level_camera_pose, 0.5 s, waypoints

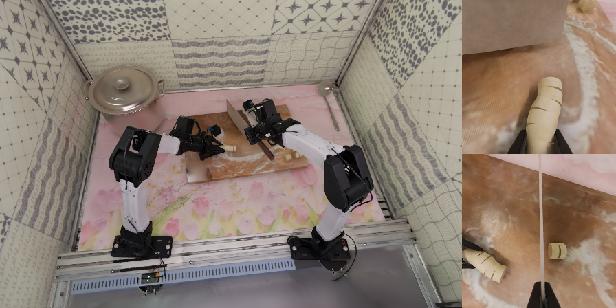R 93 821 589, -32 78 54, 86 -1 52, 3. L -21 910 565, 86 48 17, 22 -4 -98, 23. Camera 944, 2 86 51, 100 -2 0
R523705397468578554586499552003 L495727391586548517522496402023

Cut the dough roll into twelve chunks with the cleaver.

R526708398469578555586498551000 L495727391586548517521496402022
